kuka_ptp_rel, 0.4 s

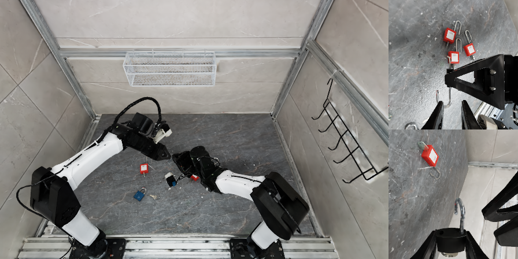R joints 42 91 44 22 -8 -94, 323 15 155, 57 70 -43, 27 33 91, 32. L joints -27 96 83 -53 29 1, 312 55 198, 10 -59 -80, -58 -69 44, 24. Camera -120 -65 880, 65 0 -76, 0 -100 0

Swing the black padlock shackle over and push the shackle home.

R: PTP_REL {A1 -0.04, A2 -0.04, A3 0.18, A4 -0.73, A5 0.35, A6 -0.14}
R: GRIP(0.0)
L: PTP_REL {A1 -0.13, A2 0.01, A3 0.18, A4 -0.19, A5 -0.30, A6 0.12}
L: GRIP(25.0)
